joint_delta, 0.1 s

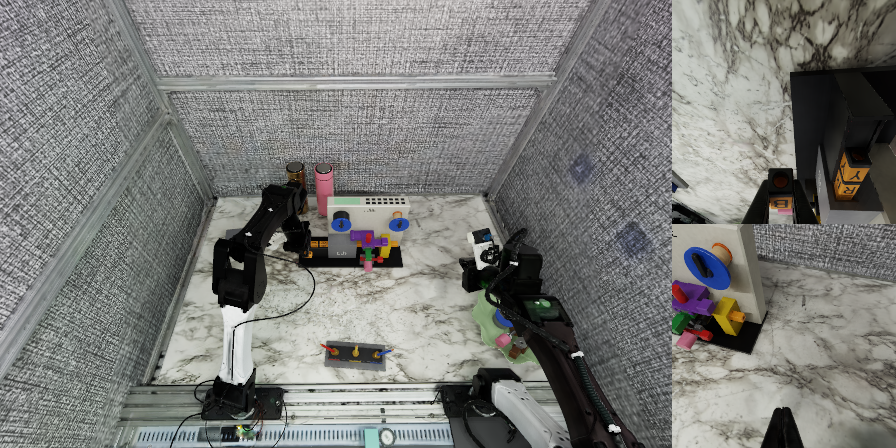R joints -2 49 43 -30 -14 -9, 290 -275 216, 79 21 -57, 25 -97 -1, 0. L joints -14 126 114 -79 15 -99, 400 159 107, -8 -24 -97, 99 -11 -5, 15. Camera -118 64 887, 63 0 -78, -1 -100 -1

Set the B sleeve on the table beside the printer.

L468429359611503518485
